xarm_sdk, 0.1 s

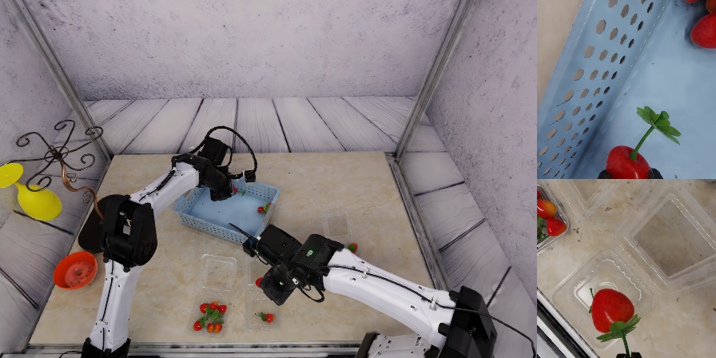R 161 -74 152, 19 29 -94, 77 -64 -4, 0. L 506 61 83, 36 -31 -88, -93 -14 -33, 18. Camera -131 -67 874, 66 0 -75, 0 -100 -1
right.set_servo_cartesian([160.8, -73.8, 151.9, -177.7, -20.2, 49.4])
right.set_gripper_position(0)
left.set_servo_cartesian([506.2, 60.6, 83.4, -159.4, -19.7, -88.7])
left.set_gripper_position(172)

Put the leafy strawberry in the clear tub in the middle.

right.set_servo_cartesian([146.1, -73.9, 142.1, -176.4, -18.6, 50.0])
left.set_servo_cartesian([491.2, 66.7, 111.3, -159.5, -19.8, -88.9])
left.set_gripper_position(107)
